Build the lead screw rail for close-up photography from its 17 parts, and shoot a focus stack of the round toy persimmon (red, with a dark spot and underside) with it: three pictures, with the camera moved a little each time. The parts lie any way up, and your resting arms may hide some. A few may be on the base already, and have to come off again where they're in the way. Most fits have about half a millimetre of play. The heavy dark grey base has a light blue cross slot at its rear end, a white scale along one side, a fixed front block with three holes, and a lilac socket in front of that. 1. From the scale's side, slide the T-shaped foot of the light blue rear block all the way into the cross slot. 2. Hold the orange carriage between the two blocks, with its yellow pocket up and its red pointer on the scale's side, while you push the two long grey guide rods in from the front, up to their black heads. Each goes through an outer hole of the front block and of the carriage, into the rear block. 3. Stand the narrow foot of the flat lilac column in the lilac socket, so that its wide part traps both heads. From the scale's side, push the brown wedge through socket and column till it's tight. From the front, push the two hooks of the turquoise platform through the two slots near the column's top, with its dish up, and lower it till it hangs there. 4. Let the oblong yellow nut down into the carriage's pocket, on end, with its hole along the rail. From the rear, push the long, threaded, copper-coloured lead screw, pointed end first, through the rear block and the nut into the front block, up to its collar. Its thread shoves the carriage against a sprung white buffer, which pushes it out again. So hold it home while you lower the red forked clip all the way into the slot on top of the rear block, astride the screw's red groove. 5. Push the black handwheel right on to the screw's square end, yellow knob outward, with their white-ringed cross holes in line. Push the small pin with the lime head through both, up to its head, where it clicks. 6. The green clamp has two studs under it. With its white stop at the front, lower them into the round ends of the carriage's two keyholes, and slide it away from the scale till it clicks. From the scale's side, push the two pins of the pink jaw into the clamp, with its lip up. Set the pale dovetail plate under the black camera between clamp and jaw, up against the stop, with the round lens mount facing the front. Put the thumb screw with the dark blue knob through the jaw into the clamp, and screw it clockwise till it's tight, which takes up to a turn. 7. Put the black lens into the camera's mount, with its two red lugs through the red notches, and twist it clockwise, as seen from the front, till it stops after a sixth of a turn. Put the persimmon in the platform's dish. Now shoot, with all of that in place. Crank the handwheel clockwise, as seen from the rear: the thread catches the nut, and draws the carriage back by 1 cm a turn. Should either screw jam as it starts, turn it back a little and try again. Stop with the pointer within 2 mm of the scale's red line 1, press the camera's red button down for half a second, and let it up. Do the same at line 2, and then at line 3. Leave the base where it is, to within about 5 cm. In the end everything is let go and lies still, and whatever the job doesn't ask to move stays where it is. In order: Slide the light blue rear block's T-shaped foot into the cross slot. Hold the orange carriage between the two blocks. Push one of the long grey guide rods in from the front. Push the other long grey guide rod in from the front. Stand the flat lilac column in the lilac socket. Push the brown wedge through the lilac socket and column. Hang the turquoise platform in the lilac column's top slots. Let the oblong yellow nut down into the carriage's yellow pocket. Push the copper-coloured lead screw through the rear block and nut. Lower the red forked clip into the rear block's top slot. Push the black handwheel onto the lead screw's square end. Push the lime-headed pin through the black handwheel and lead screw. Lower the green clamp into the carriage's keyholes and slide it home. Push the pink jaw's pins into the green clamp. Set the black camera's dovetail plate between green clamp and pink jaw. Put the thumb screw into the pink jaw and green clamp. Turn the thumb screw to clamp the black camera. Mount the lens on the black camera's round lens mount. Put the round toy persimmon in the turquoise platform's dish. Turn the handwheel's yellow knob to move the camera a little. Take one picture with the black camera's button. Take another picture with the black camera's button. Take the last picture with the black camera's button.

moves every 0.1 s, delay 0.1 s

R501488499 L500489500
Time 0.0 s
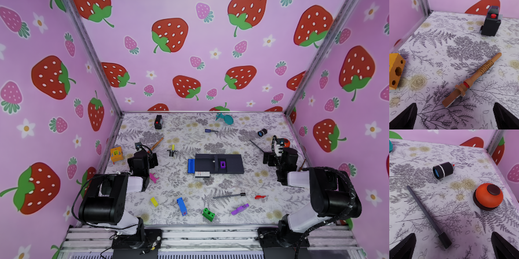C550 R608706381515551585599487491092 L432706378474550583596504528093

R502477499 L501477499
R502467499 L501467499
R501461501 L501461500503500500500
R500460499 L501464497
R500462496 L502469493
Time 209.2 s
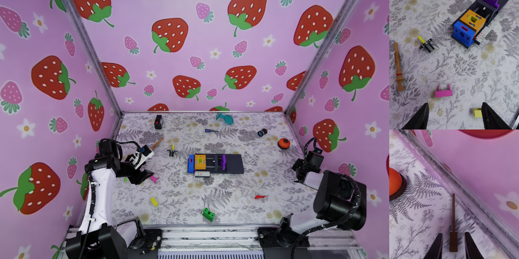C550 R643709362549565558577500436026 L451678343551575542563501422064

R497508497
R498508497
R498507497
R498507498
R498507498
R498506498
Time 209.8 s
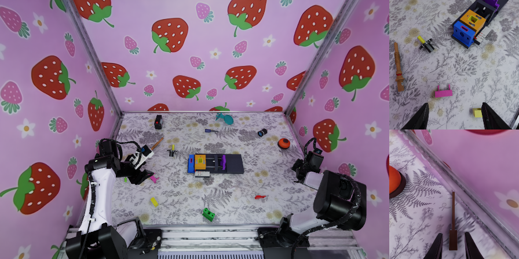C550 R643710362549566558577499436026 L451678343551575542563501422064

R498505498
R499503499
R499503499
R499502499
hold
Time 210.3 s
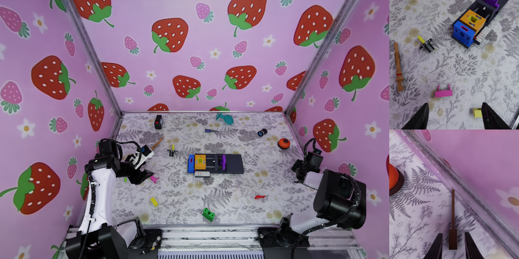C550 R643711362548567557577499436026 L451678343551575542563501422064

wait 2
R498500500500500499495
R498500500500500498495
hold
R501498500
R503496501
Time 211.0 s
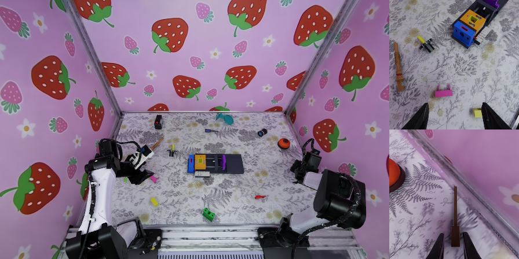C550 R641712361548567556577499436022 L451678343551575542563501422064

R503496501
R503496501
R502497501
R501498501
hold
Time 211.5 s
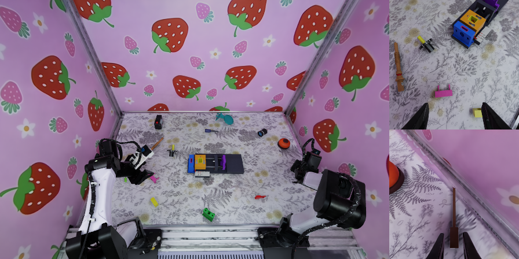C550 R642711362549566557577498436022 L451678343551575542563501422064

hold
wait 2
R502500502501500501500
R505500504
R507500506502501501500
R508500508503501501500
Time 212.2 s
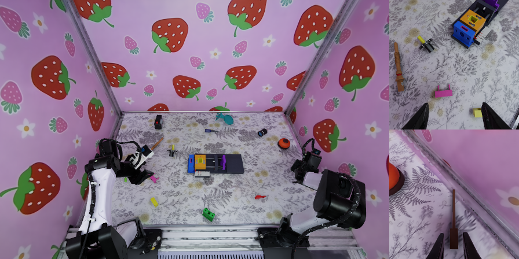C550 R642712362549566557577498436022 L451678343551575542563501422064

R509498510504500501500
R510497511504501502500
R511497512504501502500
R509497512504501502500
R509499511504500502500
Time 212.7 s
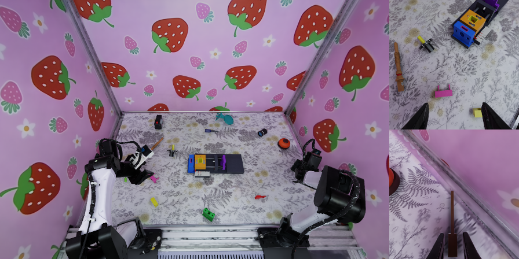C550 R644713363549566556576499435022 L451678343551575542563501422064

R508500511503500502500
R509500511503499501500
R508499512
R509500512
R509500511
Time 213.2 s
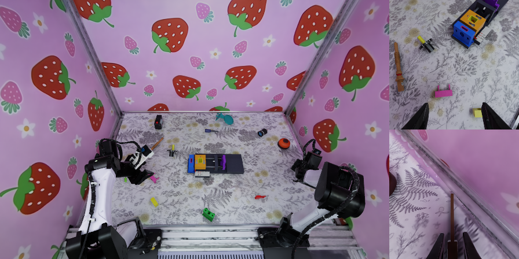C550 R646716365549566557576500435022 L451678343551575542563501422064

R509500511
R509499511
R509499511
R509500512
R510501511
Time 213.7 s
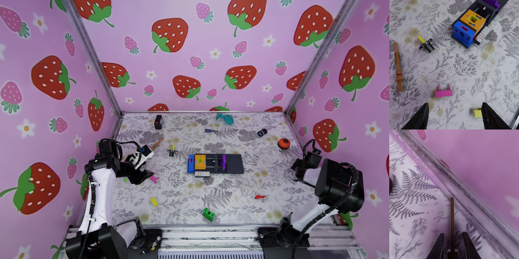C550 R647717367549566557575501434022 L451678343551575542563501422064

R509501511
R506500507501499500500
R502500504500499500500
R500500501
R499501501499499501500
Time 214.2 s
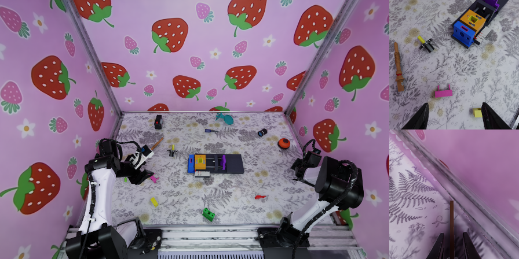C550 R648719367549566557575501434022 L451678343551575542563501422064

hold
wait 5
R500499502
R501498503
R501498503
R501499502
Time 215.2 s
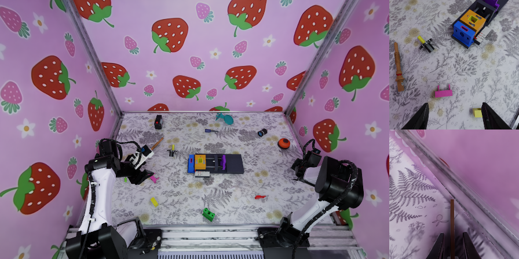C550 R648718368548567557576501435022 L451678343551575542563501422064

hold
hold
hold
R500500500500501500478
R500500499500501500478
R500501499500501500492
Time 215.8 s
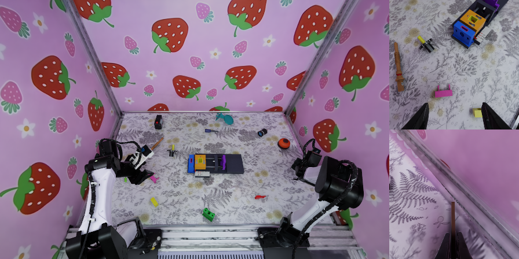C550 R648718368548566557576501435004 L451678343551575542563501422064

R499503497
R499502498
R499502498
R500502498
R500502498
R500502498
R500502498
R500502498
R500502498
R500502499
R500501499
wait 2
R499491499 L507498513499496498465
R498481499 L515496526497492495465
R498479499 L514496528497491495481
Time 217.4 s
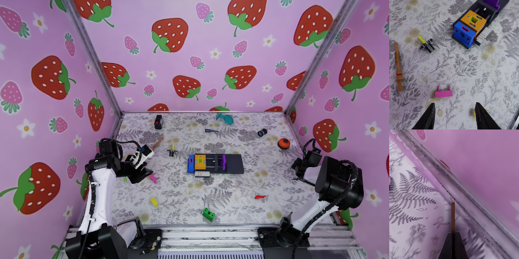C550 R648718367548568556575501434004 L453678345552575542564499423030

R491468506505501502496 L516494534496488493500
R484461515510501503496 L518491538496485491500
R480459520513501504496 L522490538497485490500
R475460521515501506496 L525489538497484489500
R474464518517502508496 L527488538496483488500
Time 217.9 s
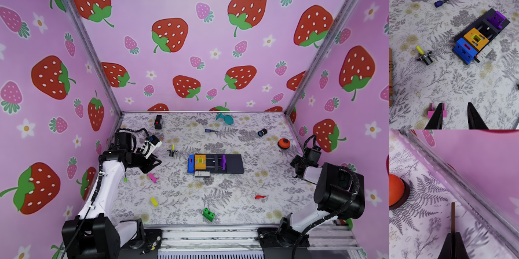C550 R641710369546566560575509434004 L462677355554573542572486432029

R474468515516503509496 L527487536497484488500
R472468515517503510497 L530486535497484486500
R470469514518503511496 L533485533497485485500
R472471512517502510496 L532484531497486486500
R472470512517502511496 L534483530497487485500
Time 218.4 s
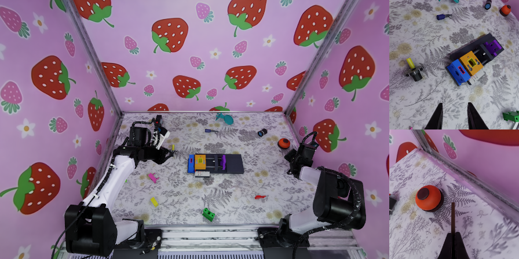C550 R630701375539559570571529436004 L476675364559568544577469444029

R472468512518502512496 L536482529497486484500
R474467512518502511496 L535482526498488485500
R472467511519502512496 L537481524497488484500
R471466510519501513496 L539480523496488483500
R474468509518501512496 L537480521497489484500
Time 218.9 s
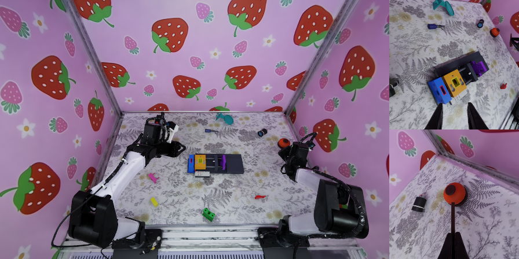C550 R619695378532553579564549441004 L490672369565561545576452456029

R473466508518501513496 L539480519496490483500
R471466508518500514496 L541479518496490482500
R473468507517500513496 L538479516496491483500
R473467505517499515496 L540478513496492482500
R472467504517499516496 L541477512495492482500
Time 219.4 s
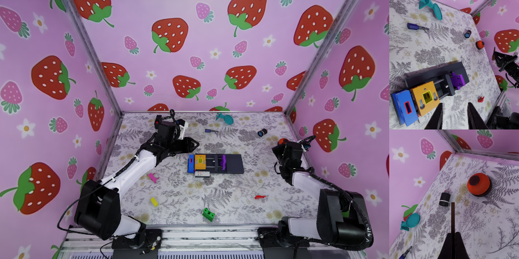C550 R607688379523544587553569451004 L507669370573553544568433470029

R474468503516499515496 L538478511496493483500
R471467503516498516496 L540478508495493482500
R471467501516498517496 L541477506494493481500
R474470500514498515496 L537478506495494483500
R474469499514498516496 L539477504494495482500
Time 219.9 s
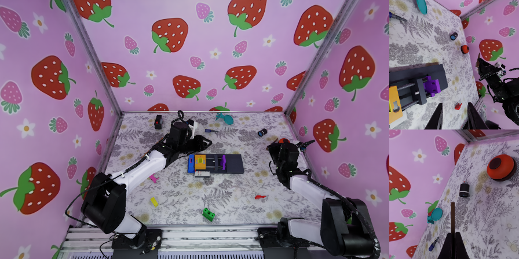C550 R597683379514537592541582460004 L521666369579546541557420480029

R473468498515498518496 L540476503493495481500
R475470497514497516496 L537477502494495483500
R475469496513497517496 L539477499492496482500
R474468495513497518496 L540476497491496482500
R476470496512496517496 L536478498493496483500
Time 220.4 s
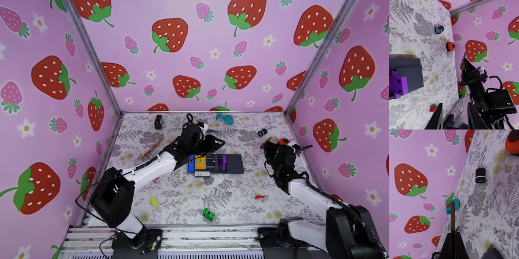C550 R586676377503529596523593471004 L536662365586536537541409494029

R476471494512496518496 L538478496492497483500
R476471492512496519496 L539479495491497482500
R476472492511495517496 L535479497492497483500
R475469491511495519496 L533481497493498485500
R477469491511495519496 L529482500495498487500
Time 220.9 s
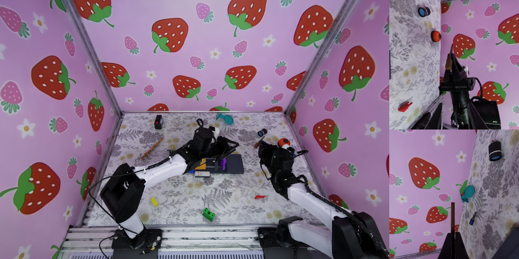C550 R578672375495522597506597479004 L548660360590529532528404507029

R478471491510495518496 L526483503497498488500
R482474491509496516496 L517487504499498491500
R486475492508496514496 L509490505501497494500
R487477492508496512496 L504490506502497496500
R489478493507497511496 L503491505503498496500
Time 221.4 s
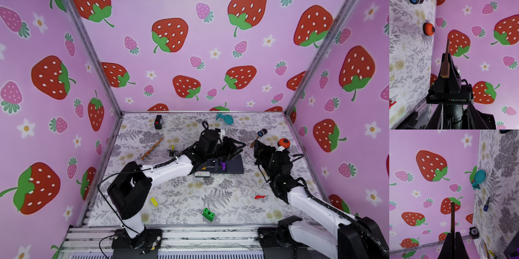C550 R571668372486515598488598484004 L553659360592525531523403512029

R489479494507496509496 L503492505503498497500
R491479495507497508496 L503492505503498497500
R494478497507497506496 L503492505503498497500
R495477500507497503496 L503492504503498497500
R496478500507497502496 L503492504503498497500
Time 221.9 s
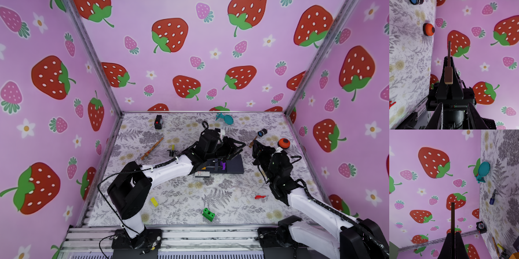C550 R569667371484513598482597485004 L553659360592525531522403512029

R496478500507498501496 L503493504502498497500
R496478500507498501496 L503495503502499498500
R496479500506498501496 L503497502
R496479500506497501496 L502499500
R496479500506497501496
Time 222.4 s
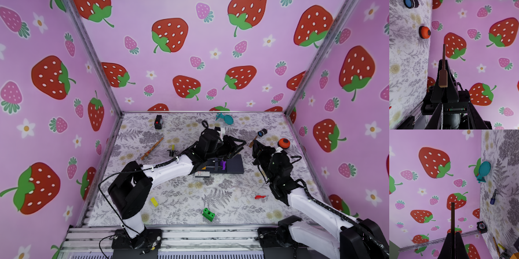C550 R569666371484512598482597485004 L554657361592522534520402510029

R497480500506498501496
R497482501505498501496
R498488501504499500496
R499495501
hold
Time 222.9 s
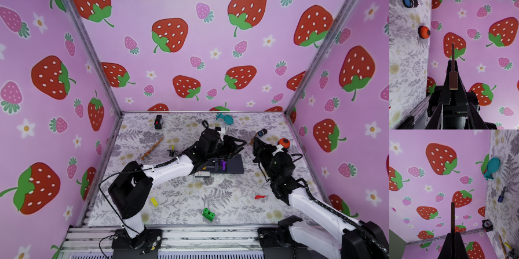C550 R568661371482506598481598490004 L554657361592522533520402510029

hold
R500502500
R500502500
R500502500 L499501503499502499500
R500502500 L499502506498503498500
R501502500 L499502509497504497500
R501502500 L499501508497504496500
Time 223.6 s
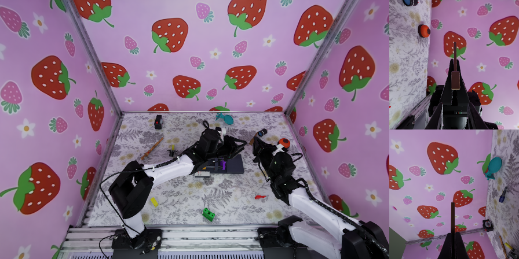C550 R568661371482506598481598491004 L555658361592522531520402510029

R500502500 L498499509497505495500
R500502500 L500498508497506494500
R500502500 L501497506497506495500
R501502500 L502498506497506495500
R500502500 L503498506497506495500
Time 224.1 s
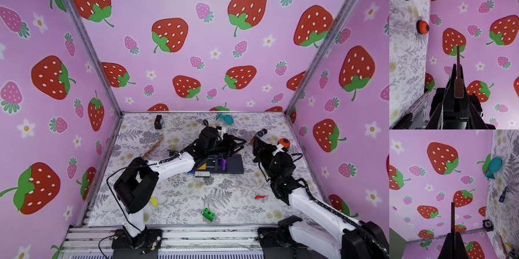C550 R568661371482506598481598491004 L555659364595519526516402514029

R500502500 L502497505498505495500
R500502500 L502498503498503497500
R500502500 L503498500499502498500
R500502500 L505497499
R500502500 L507499498
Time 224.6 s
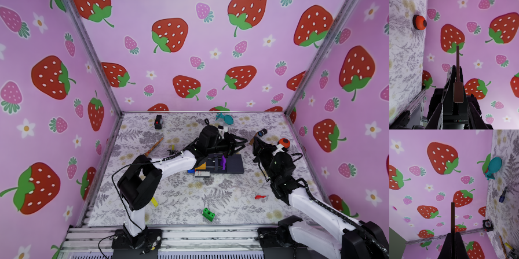C550 R568661371482506598481598491004 L557659365596517523514402515029

R500502500 L505501499
L507502500
L508502502499501500500
L507501503
L507502502
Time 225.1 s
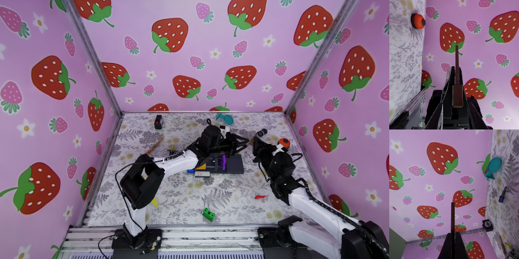C550 R568661371482506598481598490004 L559659365596516522513402514029

L507504501
L507505501
L507505502
L507505502
L507504502
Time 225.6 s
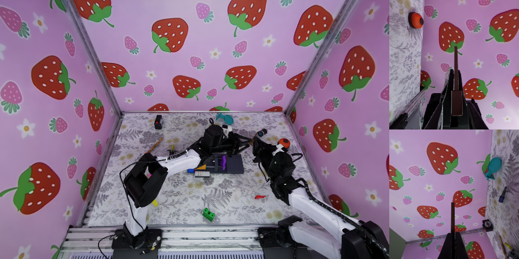C550 R568661371482506598481598490004 L562659365597516521513402514029

L505502501
L502501501499499500500
hold
L500502501
L500502500
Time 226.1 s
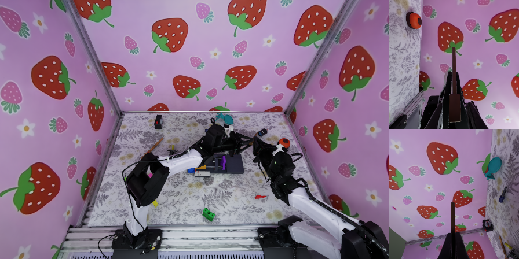C550 R568661371482506598481598490004 L563659366597515521513402514029

hold
hold
hold
hold
hold
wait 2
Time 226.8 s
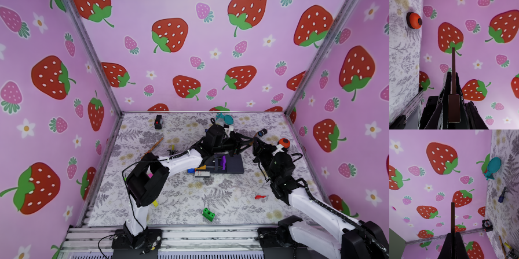C550 R568661371482507598481598490004 L563659366596515521512402514029

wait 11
L500501500499500500471
L500502500499500500471
L500500500500500500488
L500500500500500500488
L500500500500500500488
hold
hold
hold
hold
R500501500499500500515
R500501500499500500515
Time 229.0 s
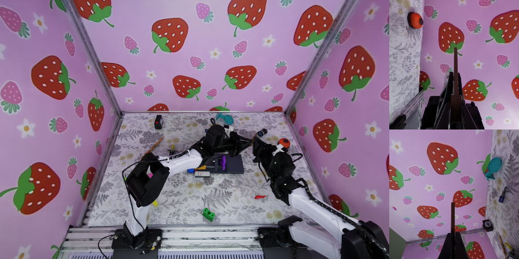C550 R568661371482507598481598490012 L563659366596516521513402515013

R500501500499500500512
hold
R500498500
R500497500
R500497500
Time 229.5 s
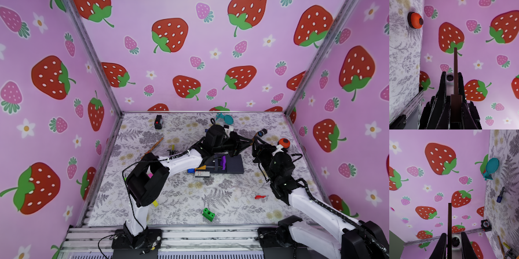C550 R568662371482508598482598489017 L563659366596516521513402515013

R500496500
R500496500
R500496500
R500496500
R500496500
R500496500
R500497500
R500497500
R500498500
R501501492
R503503485499500500500
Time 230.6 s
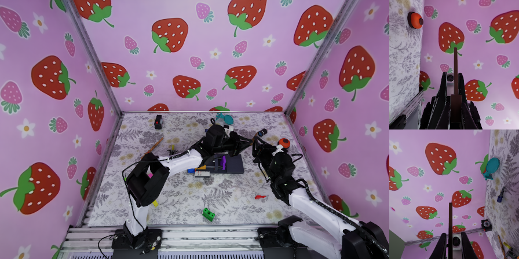C550 R568661371482507598481598489017 L563659366596516521513402515013

R504506481498500499500
R503514481495500499500
R502517484495500498500 L499501501
R502520487494501498500 L499502501
R503522489494501498500
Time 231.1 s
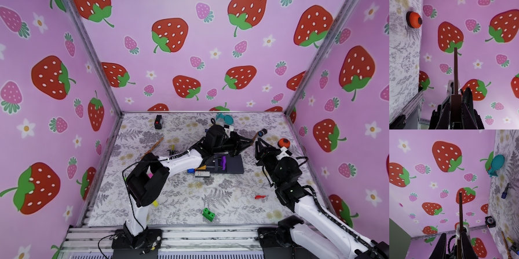C550 R569657364481504598480598492018 L563659365597515521512402514012

R503520490494501498500
R503518491495501498500
R502516494496501498500
R501514497497501498500
R501515499496501498500
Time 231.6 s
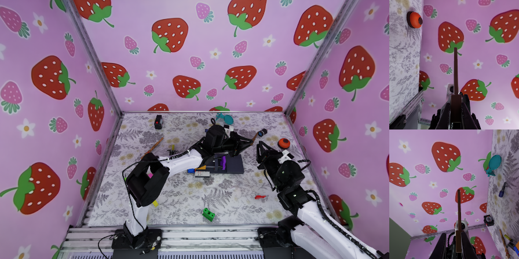C550 R570657361481504598480598492018 L563659365596516521513402515012

R500515499496501498500
R500515499497501498500
R500514499497500498500
R501514499497500498500
R501513500497500498500
